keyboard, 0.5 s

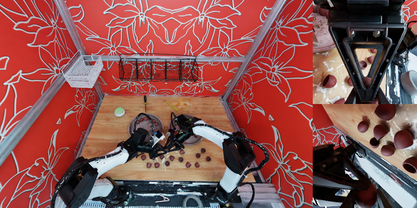R 67 730 294, -74 51 -44, 64 74 -23, 28. L 50 733 287, 91 42 2, 22 -45 -86, 28. Camera 861, 0 75 66, 100 -1 0

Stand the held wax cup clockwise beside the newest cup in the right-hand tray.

R> x4 L> a1 z25
